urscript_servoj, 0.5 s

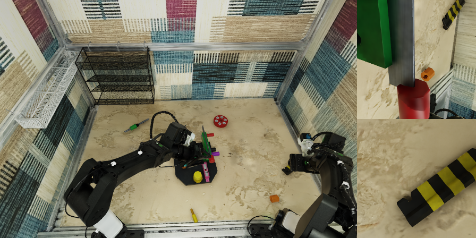R joints -36 64 46 -45 -11 -28, 233 -438 123, 46 -12 -88, -13 -99 6, 70. L joints -40 90 59 -12 38 -60, 249 -41 165, 4 -84 -54, 4 -54 84, 44. Camera -147 70 872, 65 -2 -76, -4 -100 -1
servoj([-0.6218, 1.1235, 0.8019, -0.7773, -0.1863, -0.4825]) # right
rq_move(64) # right
servoj([-0.7031, 1.5681, 1.0236, -0.2073, 0.6614, -1.0463]) # left
rq_move(135) # left

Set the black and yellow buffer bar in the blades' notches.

servoj([-0.6676, 1.1249, 0.7920, -0.7360, -0.1132, -0.4647]) # right
rq_move(62) # right
rq_move(134) # left
